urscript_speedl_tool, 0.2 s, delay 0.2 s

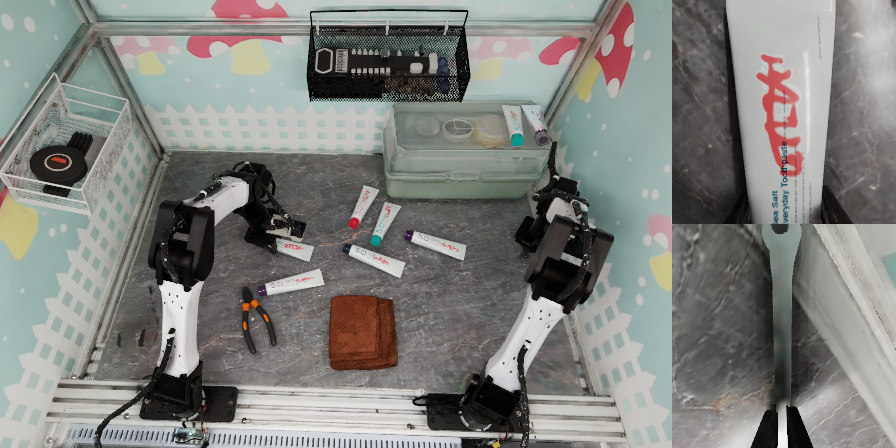R 516 956 565, 11 98 16, 81 1 -59, 8. L -166 956 580, 26 96 -7, -26 0 -97, 33. Camera 970, 0 83 56, 100 0 0

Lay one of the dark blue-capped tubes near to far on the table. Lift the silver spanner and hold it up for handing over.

speedl(in_tool([0.008, 0.002, -0.104, -0.01, -0.03, 0.00]), a=5) # right
rq_move(255) # right
speedl(in_tool([0.017, 0.008, -0.103, -0.05, 0.00, -0.01]), a=5) # left
rq_move(200) # left
